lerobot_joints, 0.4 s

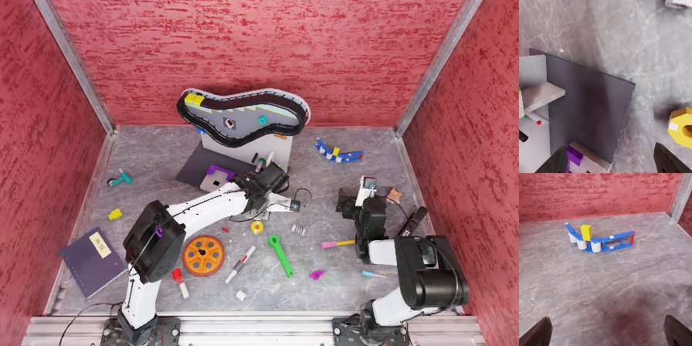R joints 1 90 21 48 5 4, 388 -318 99, 93 -8 -35, -9 -100 -1, 91. L joints -47 115 90 -42 -14 56, 353 -17 105, 44 -14 -89, -88 15 -46, 69. Camera -132 21 962, 57 -3 -82, -1 -100 3
{"right_j1.pos": 1.5, "right_j2.pos": 89.6, "right_j3.pos": 20.6, "right_j4.pos": 48.1, "right_j5.pos": 5.3, "right_j6.pos": 3.7, "right_grip.pos": 100, "left_j1.pos": -46.8, "left_j2.pos": 114.6, "left_j3.pos": 90.4, "left_j4.pos": -41.5, "left_j5.pos": -13.7, "left_j6.pos": 56.1, "left_grip.pos": 76}

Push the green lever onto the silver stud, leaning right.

{"right_j1.pos": 1.5, "right_j2.pos": 89.6, "right_j3.pos": 20.6, "right_j4.pos": 48.1, "right_j5.pos": 5.3, "right_j6.pos": 3.7, "right_grip.pos": 100, "left_j1.pos": -54.2, "left_j2.pos": 119.7, "left_j3.pos": 100.6, "left_j4.pos": -57.3, "left_j5.pos": -17.7, "left_j6.pos": 68.6, "left_grip.pos": 75}
